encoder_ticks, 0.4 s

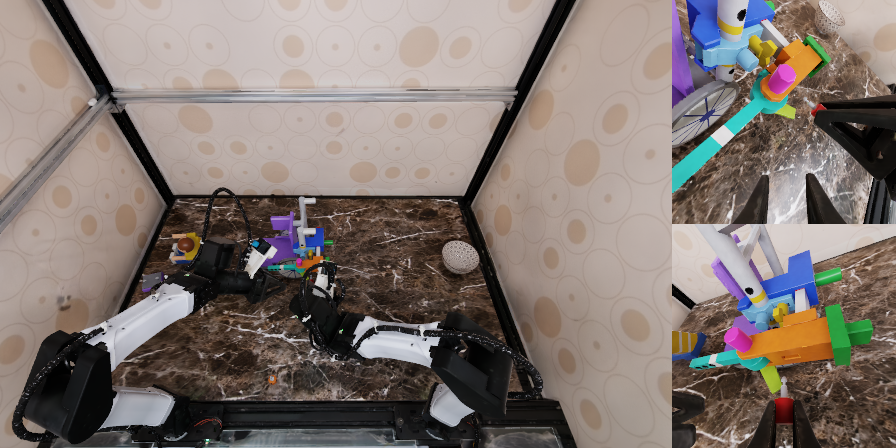R joints 61 91 47 9 41 48, 294 -2 146, 87 23 -43, 6 -93 -36, 13. L joints -21 81 48 -15 40 3, 291 85 152, 26 -78 -57, -70 -56 44, 27. Camera -109 -58 888, 64 -1 -77, 0 -100 1
2746,3081,2584,2150,2514,2594,13,1811,2966,2589,1872,2501,2079,27

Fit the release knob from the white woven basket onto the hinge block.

2747,3078,2591,2138,2529,2602,7,1812,2965,2589,1874,2505,2083,27
